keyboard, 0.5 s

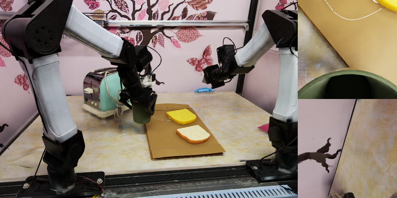R 273 251 958, -29 46 84, 31 87 -38, 0. L -24 290 693, 24 89 38, 84 1 -54, 80. Camera 399, 0 34 94, 100 0 0

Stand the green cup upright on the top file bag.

L> d42 f37 w2 e6 x2
